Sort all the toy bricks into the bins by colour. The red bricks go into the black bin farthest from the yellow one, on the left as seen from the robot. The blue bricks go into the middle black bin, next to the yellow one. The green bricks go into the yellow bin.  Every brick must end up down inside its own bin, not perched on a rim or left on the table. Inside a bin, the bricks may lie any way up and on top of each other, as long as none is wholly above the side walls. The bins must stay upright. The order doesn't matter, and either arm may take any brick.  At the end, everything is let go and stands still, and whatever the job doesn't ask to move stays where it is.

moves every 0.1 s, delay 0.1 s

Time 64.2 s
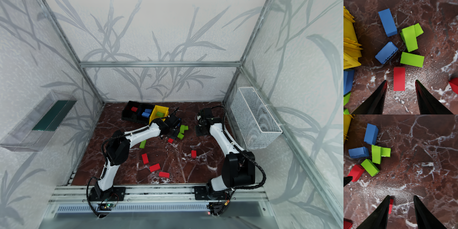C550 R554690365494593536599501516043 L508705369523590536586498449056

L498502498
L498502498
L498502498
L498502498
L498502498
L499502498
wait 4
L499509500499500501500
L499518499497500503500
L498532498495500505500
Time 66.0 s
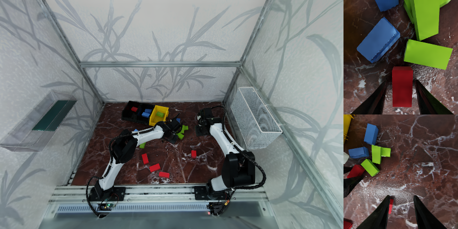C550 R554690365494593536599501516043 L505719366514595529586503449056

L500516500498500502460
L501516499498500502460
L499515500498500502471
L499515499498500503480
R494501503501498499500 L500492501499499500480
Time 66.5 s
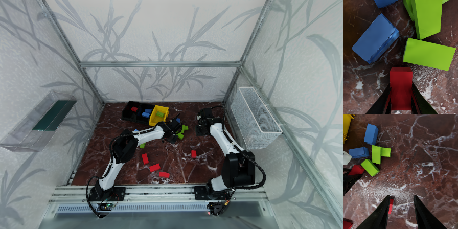C550 R554690365494593536599501516043 L506720366514595528586502449031

R488503507502496498500 L501469501501498498480
R473503512504491497512 L485455505502490495490
R460502516506488497512 L472442510503482491490
R442501518509483497507 L452431521506471485490
R432501520511481496500 L438428531508462481490
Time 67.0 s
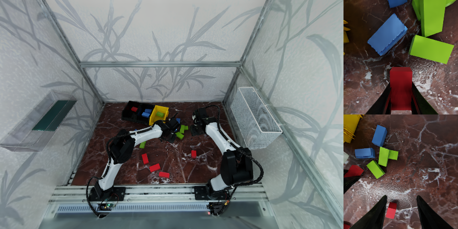C550 R546692368492592537597498525055 L501714366513595528590501456031

R425504520511480496500 L431435537509456478490
R423506520511481496500 L432443540509453477490
R424506519511483496500 L433450540509452476490
R424506518511484496500 L432454540509452476490
R423506517512485497500 L430454542511451476490
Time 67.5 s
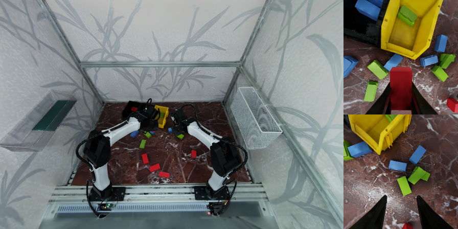C550 R514695374484589543586491550055 L472695379512590542598482510031

R424506516511486497500 L429454544512451476490
R425508514510488497500 L431461551512452476490
R425508514510489498500 L432469556512453477490
R428510511508491497500 L434475563512455478490
R432512509506491496500 L436481569513458480490
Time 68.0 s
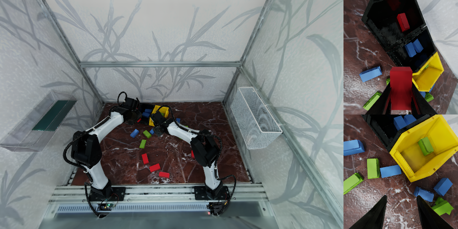C550 R482700379477584549574483565055 L443686396503584554567459562031

R441512506504493496500 L442494572512464483490
R451513502502494494500 L448502573510469486490
R464511500501496494500 L465508571509478489490
R472509499501497495500 L479511567508486492490
R485505500501498497500 L495506547507493495490
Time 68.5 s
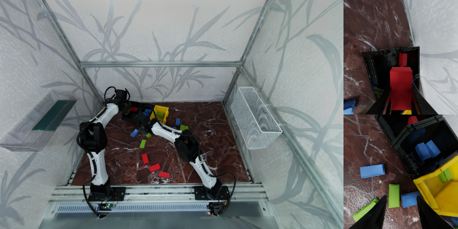C550 R457702383472581552568479570055 L422690424492580559530445578031

R493502503501499499500 L506499531505498497490
R499503502 L507492516504500498490
R499504500 L505487511505500498490
R499507498 L503489507504500499490
R500507498 L503492505503500499490
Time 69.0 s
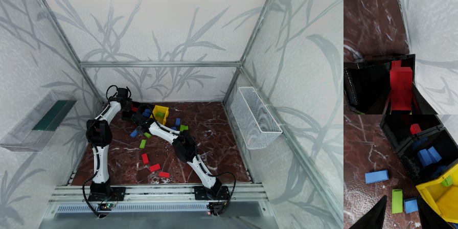C550 R454701384470580553567478571055 L421693433492579561526442578031

R500508498 L503492505503500499490
R500508497499499497500 L503492505503500499490
R500507498 L503492505503500499490
R501505499 L503492505503500499490
R502502499 L502494504
L502497503
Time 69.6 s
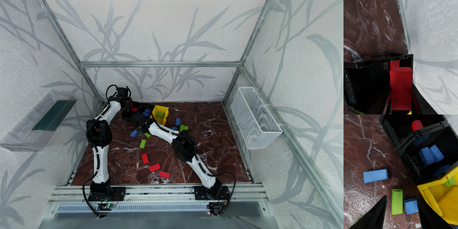C550 R454703384472581552566478571055 L421691434492578562525441577031

L502499502
L502499502
L501499502
hold
hold
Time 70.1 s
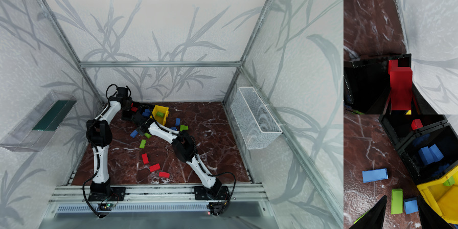C550 R454703384472581552566477571055 L422690434492577563525440576031

L500502500
L499503500
L499502500
L499502499
hold
hold
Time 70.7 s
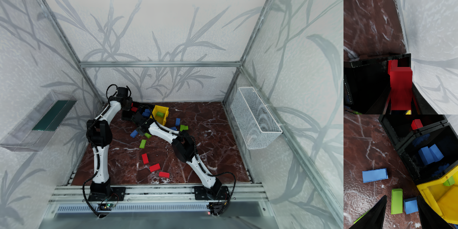C550 R454703384472581552566477571055 L422691435493577563525440576031

hold
R500506500499500499500 L499511500498500500490
R500514499498500498500 L500521500496500500490
R501525499497500496500 L499539499492500500490
R502536498496500495500 L499553498490500501490
R503545498495501493500 L499559495488500501490
R504548497494500493500 L499557493489500501490
R504539497495500494500 L499542493492500501490
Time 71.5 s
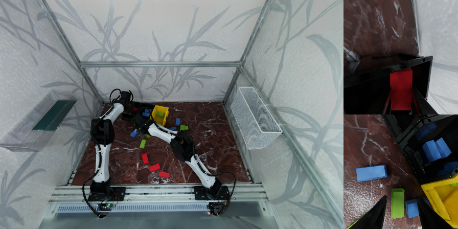C550 R455710383476583549566477572055 L422707434492583555525448582031

R503528498497500496500 L499530494494500500490
R502524497497500497500 L499518495496500500490
R503527497497500496500 L499513496497500500490
R503529497497500496460 L498511496497499500514
R503529497497500496460 L498511497497499501513
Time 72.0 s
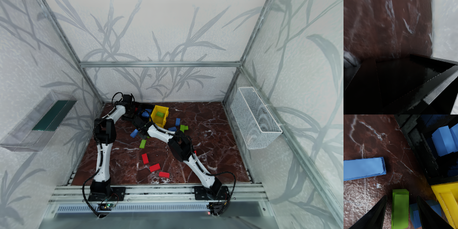C550 R456717383479586547565476573046 L422715433492586551525452584031

R502522498498500497473 L498509497497499501511
R502519497497500497477 L498506498
R501493498500500500477 L498484501502499500500
R500468499503500504477 L498463503506499500500
R502448499504499505490 L498440503510500500500
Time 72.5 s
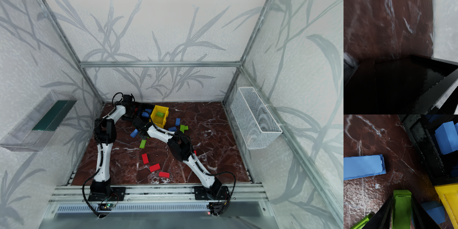C550 R456718383480586546565476573034 L422716434492586551525452584043

R504429499505498506490 L498417504514500500500
R505413511510494507490 L497405500514502501500
R505409522513490507490 L496405495512505503500
R510420541520483505490 L489429473505513509500
R518435557525478502490 L482456451497519515500
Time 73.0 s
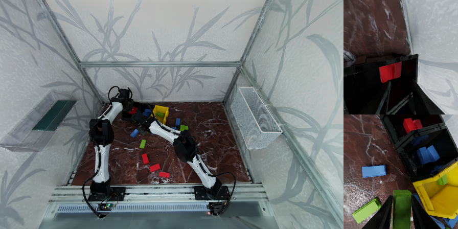C550 R456700384474582551562474574034 L422698436493579561526443578043

R529458568529476495490 L475478429490527522500
R533475574531474490490 L469483422489532525500
R527493567525479489490 L467486414487538527500
R518502559519484490490 L468487408485542528500
R504506539511490494490 L470489405485544527500
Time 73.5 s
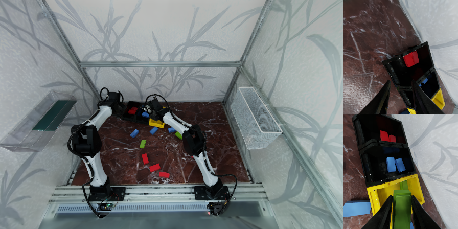C550 R474687412468568566541447574034 L413689408494584553564463567043

R496511521504493496490 L471493404485544525500
R490506505501495499490 L472493404486539522500
R490498502501496501490 L472491404488536520500
R491496501502497502490 L474489409491527515500
R491498501501497502490 L476490413493519512500
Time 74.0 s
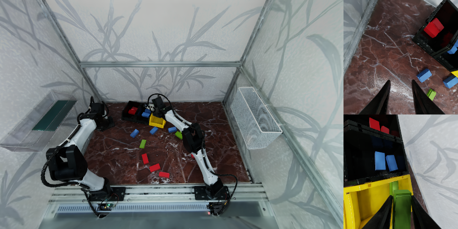C550 R477691420469566568535441573034 L402687376492590543592490537043

R491499500501497502490 L482506439491510507500
R491499500501497502490 L489525462488505503500
R492499501501498502490 L496527481489503500500
R493499501 L498521486491502499500
R495499502 L498508490496501500500
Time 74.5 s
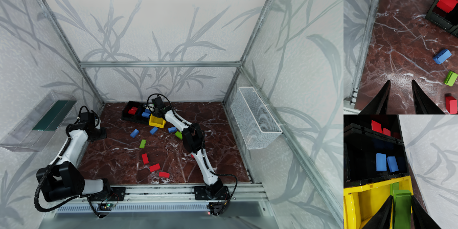C550 R476690419468566568534441574034 L394687356489592537597501525043

R498500502 L499502491
R500500502 L499502491
L499502491
L499502491
L500501493
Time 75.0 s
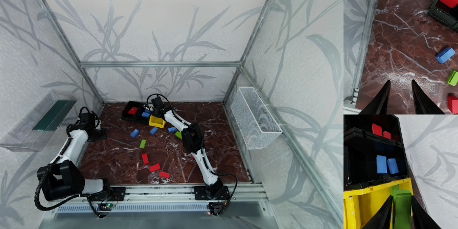C550 R474690420466565568534441573034 L393690354490593535597502524043

L501499495
L501498497
hold
hold
hold
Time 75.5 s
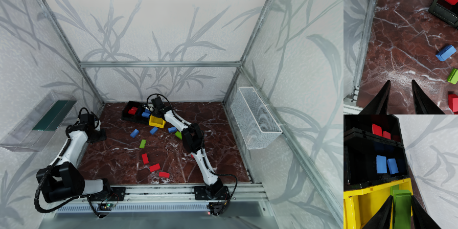C550 R474690420466565568534441573034 L393689353489593534597502524043

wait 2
R500509501498500499490
R501519502497500498490
R504532504495500497490
R508544505492500495490
R508549504492500495490
